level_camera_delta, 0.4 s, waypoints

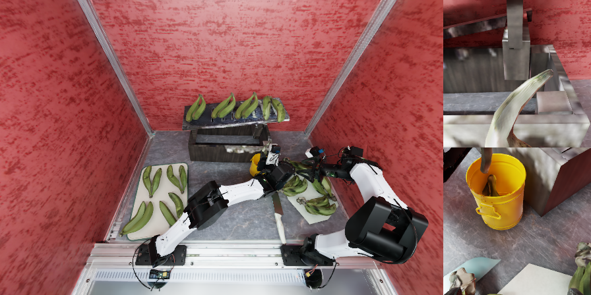R 385 608 380, -63 59 50, 62 0 78, 66. L 219 594 451, -3 14 99, 100 7 2, 24. Camera 797, 1 77 63, 100 -1 0

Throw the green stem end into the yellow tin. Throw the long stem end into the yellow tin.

R500500500500500500501 L501528507504497500489
